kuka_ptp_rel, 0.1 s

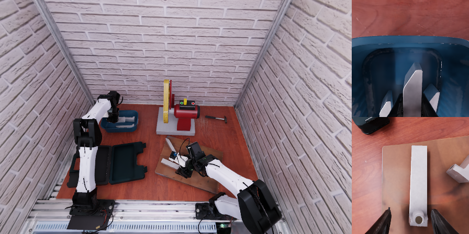R joints 30 68 32 -26 -22 -34, 195 -119 66, 17 54 -82, 94 -34 -3, 52. L joints -1 141 129 -68 -14 -96, 519 338 54, 16 23 -96, 98 10 18, 19. Camera -132 -80 887, 65 -1 -76, 2 -100 3

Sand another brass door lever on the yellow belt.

R: GRIP(51.6)
L: GRIP(0.0)
